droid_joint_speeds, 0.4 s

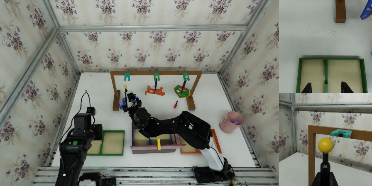R joints 56 128 75 64 39 -9, 410 113 220, 95 27 17, 27 -96 5, 12. L joints -5 49 46 -49 0 0, 238 281 181, 63 -6 -78, -10 -100 0, 38. Camera -109 95 891, 61 -6 -79, -10 -99 0

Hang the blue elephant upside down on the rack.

[-0.03, 0.04, 0.05, 0.00, -0.01, 0.01, 1.00, 0.00, 0.00, 0.00, 0.00, 0.00, 0.00, 0.61]
